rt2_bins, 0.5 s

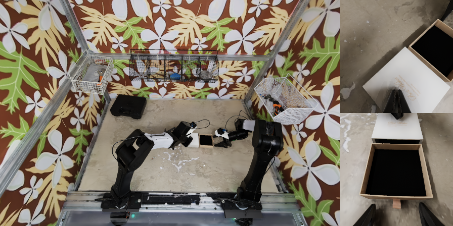R 347 -242 17, 2 80 -60, 100 -2 0, 62. L 353 -61 50, 45 -49 -75, -74 -68 1, 6. Camera -116 60 885, 63 0 -78, 1 -100 0

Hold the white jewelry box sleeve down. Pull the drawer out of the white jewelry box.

0 128 129 148 123 129 128 0 131 125 148 121 122 128 238
